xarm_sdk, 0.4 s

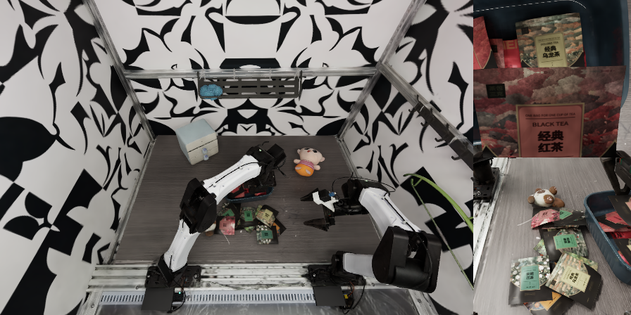R 183 -187 184, 7 91 -40, 100 -8 0, 86. L 324 -25 144, 23 -3 -97, 3 -100 3, 77. Camera -124 71 883, 63 -1 -78, -1 -100 0
right.set_servo_cartesian([183.0, -187.1, 183.8, -179.5, -66.5, 84.9])
right.set_gripper_position(836)
left.set_servo_cartesian([323.7, -25.5, 143.7, 178.0, -13.4, 2.1])
left.set_gripper_position(743)

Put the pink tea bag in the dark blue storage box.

right.set_servo_cartesian([183.1, -187.0, 184.1, -179.6, -66.6, 84.9])
right.set_gripper_position(850)
left.set_servo_cartesian([351.2, -37.5, 77.7, 177.8, -12.0, 8.8])
left.set_gripper_position(735)
